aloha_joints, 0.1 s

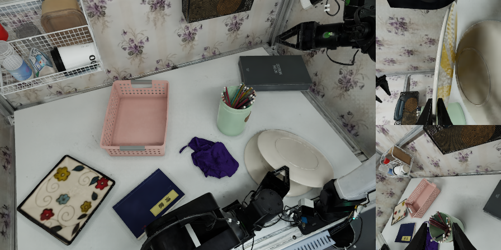R joints -18 90 95 -47 -48 2, 406 -295 339, 69 58 -43, 33 -78 -53, 33. L joints -84 117 50 60 -21 86, 129 -203 111, 49 -86 -13, -7 11 -99, 4. Camera -50 161 779, 53 -20 -83, -36 -93 0
[-1.465, 2.047, 0.867, 1.050, -0.373, 1.497, 0.04, -0.313, 1.572, 1.656, -0.827, -0.838, 0.041, 0.37]

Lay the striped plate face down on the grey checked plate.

[-1.469, 2.049, 0.839, 1.090, -0.454, 1.501, 0.00, -0.313, 1.572, 1.656, -0.827, -0.838, 0.041, 0.39]
